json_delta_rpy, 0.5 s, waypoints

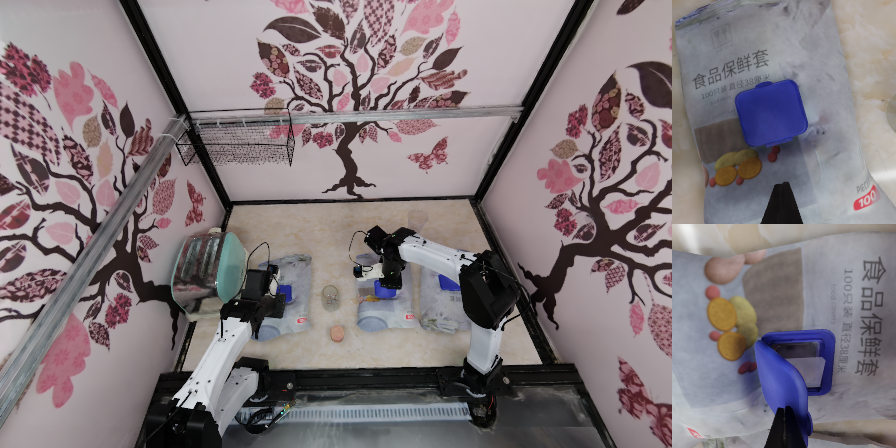R 281 -93 82, 1 0 -100, 100 -9 1, 0. L 222 272 102, 49 -7 -87, -15 -99 0, 0. Camera -139 61 914, 64 1 -77, -2 -100 -3

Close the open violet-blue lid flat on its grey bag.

{"right": {"position": {"x": 27.9, "y": 0.8, "z": -39.7}, "rotation": {"roll": -0.5, "pitch": 0.5, "yaw": 1.5}}, "left": {"position": {"x": -0.2, "y": -0.1, "z": -0.2}}}
